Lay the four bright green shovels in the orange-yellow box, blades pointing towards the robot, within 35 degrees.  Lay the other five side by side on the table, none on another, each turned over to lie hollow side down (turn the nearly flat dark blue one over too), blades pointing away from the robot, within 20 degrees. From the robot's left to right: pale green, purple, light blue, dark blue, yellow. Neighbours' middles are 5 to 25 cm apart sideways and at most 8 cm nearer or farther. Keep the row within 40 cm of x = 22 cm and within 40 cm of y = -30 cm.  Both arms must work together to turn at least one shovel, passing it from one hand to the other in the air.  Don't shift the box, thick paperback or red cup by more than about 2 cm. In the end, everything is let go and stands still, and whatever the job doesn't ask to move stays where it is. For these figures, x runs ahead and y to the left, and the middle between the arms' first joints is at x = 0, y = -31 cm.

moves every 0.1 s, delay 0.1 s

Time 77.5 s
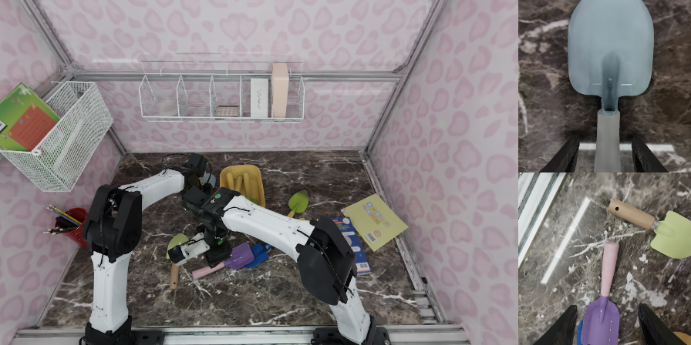C551 R461673311471594483449500586058 L442700380500595531600500501049

R501502499 L500491499
R501502499 L500484498
L500465498
L501445499
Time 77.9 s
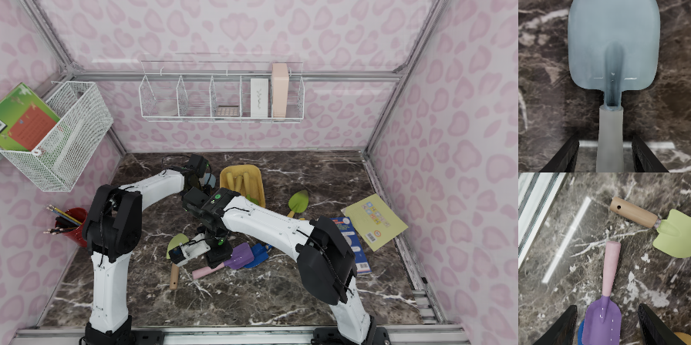C551 R462674311472594482449501586058 L441700378499596527600501501049

L502439503503500499500
L502439504505500498500
L502453502505500498500
L502467500504500499500
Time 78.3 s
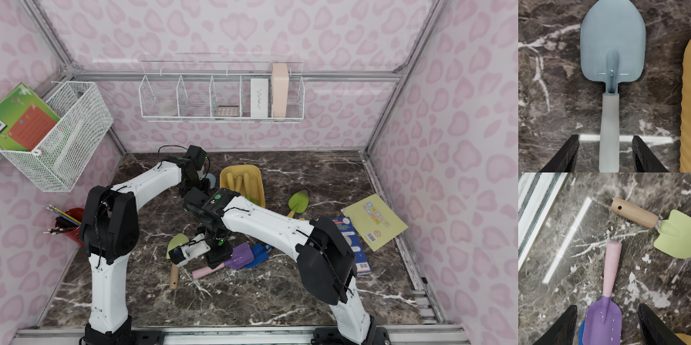C551 R462674310472594482449501586058 L441690378499596527600501501049

L502476501503500499500
L503477503504500498500
L504476506505500498500
L504476507506500498500
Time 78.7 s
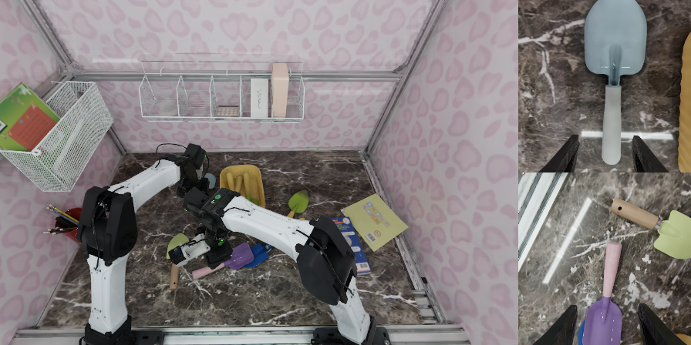C551 R461674310471594482449501586058 L440689377498597524600502501049

L504477507506500498500
L503482505505500498500
L502490503503500499500
L501498502
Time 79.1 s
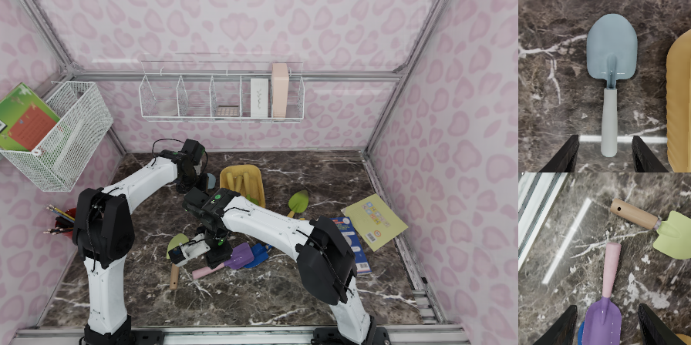C551 R461674310471594482449501586058 L441682378499595530600500501049

L501503500
L501504500
L501504500
L500504500
L500504500
L500504500
L500504501
L500503500
L500503500
R495504499500501500500 L500503500
R491510497501503499500 L500503501
R477524496501508501500 L500503500
R464538494501513502500 L500503500
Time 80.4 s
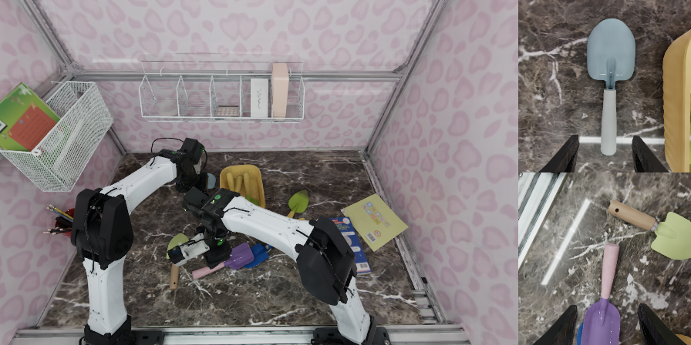C551 R460674310470594482450500587058 L441682379499595530600500501049

R465549495502512501500 L500503500
R471552500503510501500 L500503500
R482544505503508501500 L500503500
R490536508503506502500 L500503500
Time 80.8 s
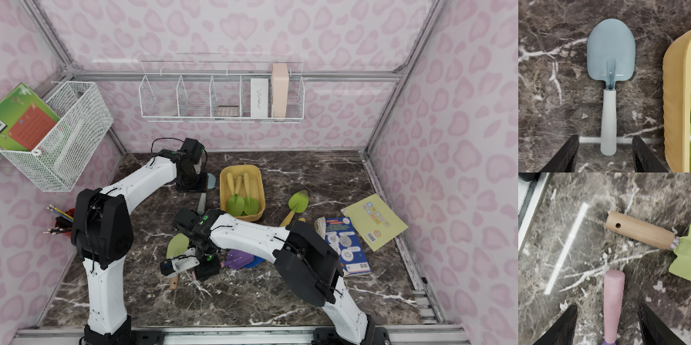C551 R453689306470594483457503590058 L441682379499595530600500501049

R495527507503504501500
R498523505503503499500
R497515505503502499500
R498510505503502499500
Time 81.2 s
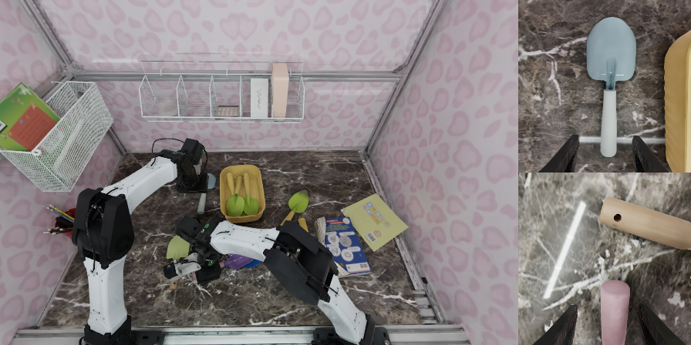C551 R452698306470594483459503591058 L441683379499596530600500501049

R499507504
R499505503
R500505503
R500504503
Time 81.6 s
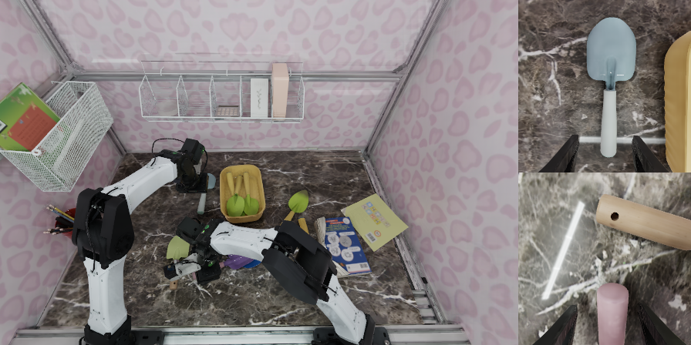C551 R452699307469594484460502592058 L441683379499596530600500501049

R500504502
R500504501
R500503500
hold
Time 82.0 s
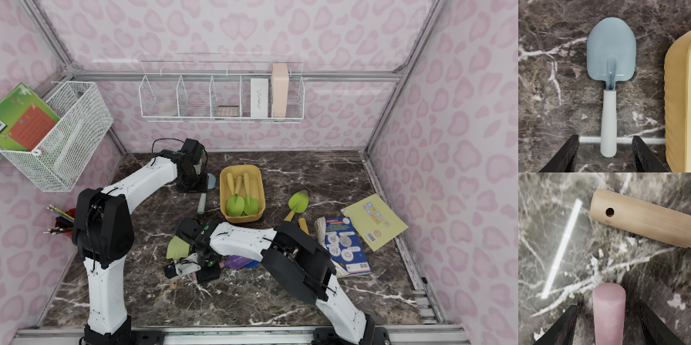C551 R452700307470594486461501592058 L441683379499595530600500501049

hold
hold
R500499500499500500460
R500499500499500500460
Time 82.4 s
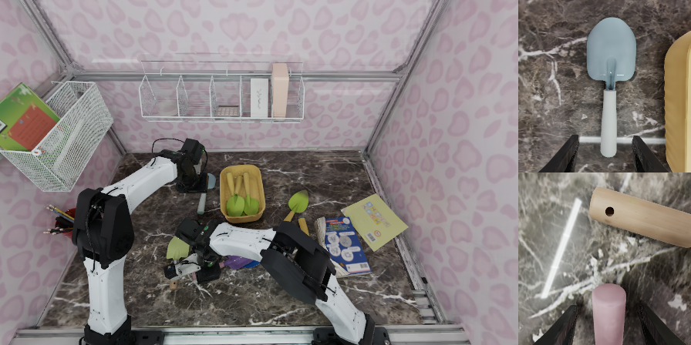C551 R452700307470595486461501592049 L441683379499595530600500501049

R500499499499500500460
R500499500499500500476
R499499500500500501476
R499499500500500501476
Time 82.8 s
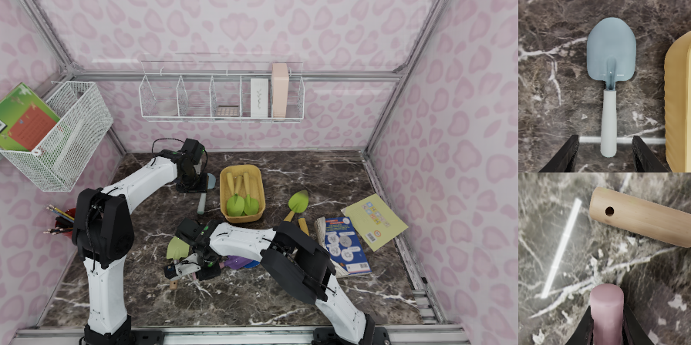C551 R452700307470595486461501592024 L441683379499595530600500501049

R499492500 L502499497501498496500
R500485500 L504497494502497493500
R501464500500499503490 L514491488507493480500
R501443501501498506490 L524479483512490467500
R502428505509492524490 L534458479518488453505
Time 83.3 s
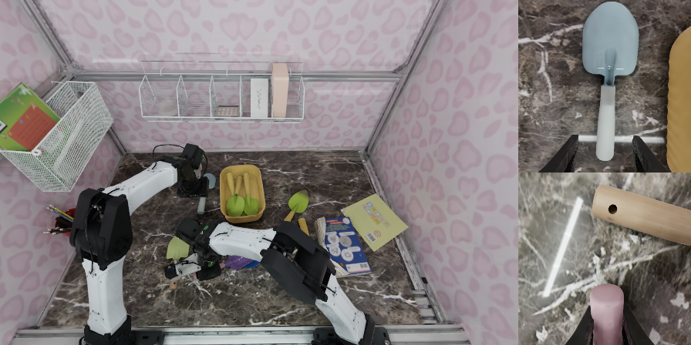C551 R453699307472595486461502592024 L442688375505596529600494505049

R504417509516487542490 L541443482522487443505
R510421511525481553490 L542440477521491439506
R505428517532479559490 L543443471518495438500
R501436517539478558490 L543446464514503439506
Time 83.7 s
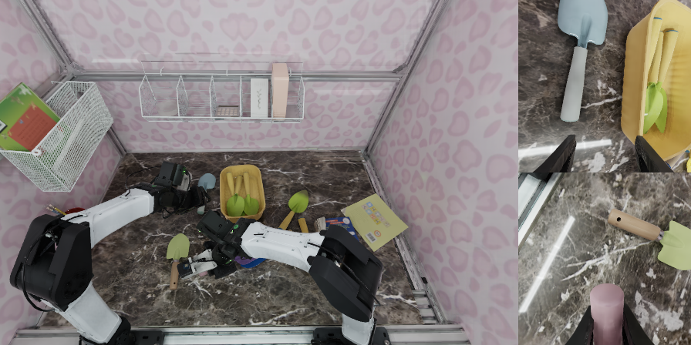C551 R462681307441581493455476586024 L450679360545577546580443516056

R502437513543479556490 L542444458513509439500
R506433512548481553490 L542440452511518441506
R509428511552482551490 L541437445510525444500
R513427510557484548490 L540437439508535450506
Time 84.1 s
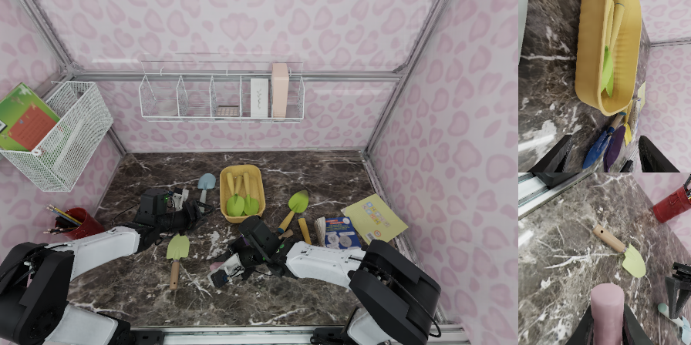C551 R468677308416555501461439568024 L459675347576547545546412514062

R516427507560486545490 L537439432507542456500
R518436505556489538490 L531451438506543467505
R518444503552492532490 L525465443504540477500
R514459502539495523490 L517472456505531486500
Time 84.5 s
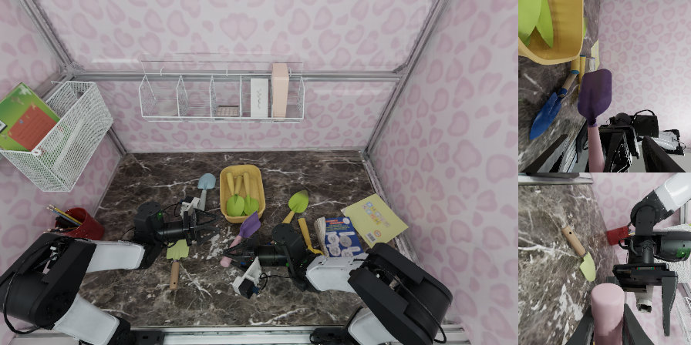C551 R475666311402518508485405526024 L470664331599508514507401507069

R511471501529497516490 L511479467506523491500
R506474500520498512490 L505483478506515494500
R504478500515499509490 L502488486506510496500
R503481500511500507490 L501490490506507498500
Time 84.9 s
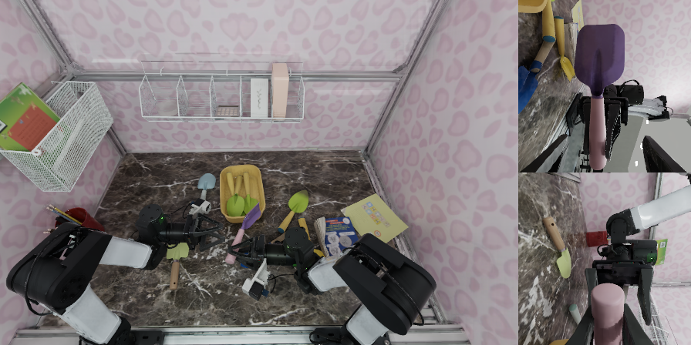C551 R477663311400507507494401509024 L472660325600501498502400506069

R503485500509500505490 L501491492505505498500
R503488501507501504490 L501492494505504499500
R503489501506501503490 L501492494505504499500
R502491501505501503490 L500493495505504499500
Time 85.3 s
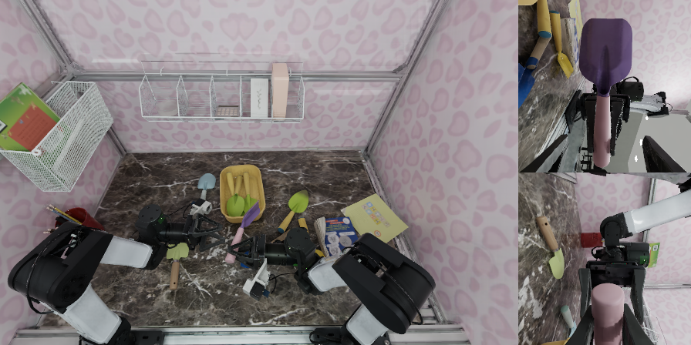C551 R478661311400504507496400505024 L473660324600501496501400505069

R502492501504501502490 L500494496504502499500
R501493501503501502490 L500495497503501499500
R501495501 L500496499
R500496500 L500498499
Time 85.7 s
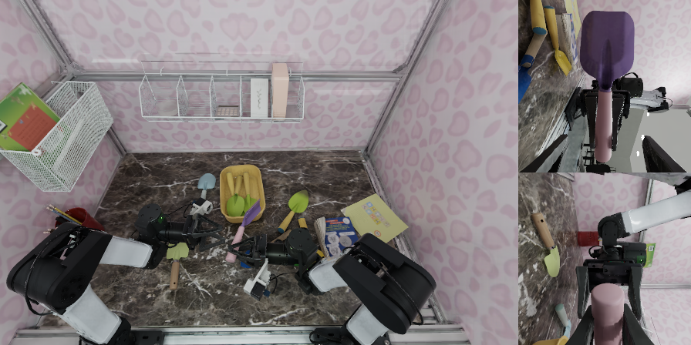C551 R478660311400502507498400502024 L473659323600500494501400502069

R500498500
hold
hold
hold
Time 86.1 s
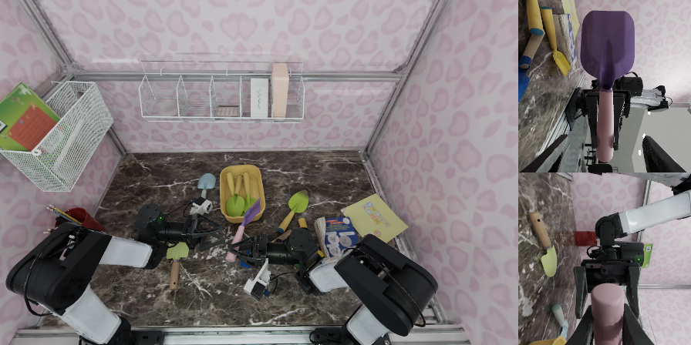C551 R478659311400501507499400501024 L473658323600500493500400501069

hold
hold
L507501498
L514501496500498500500
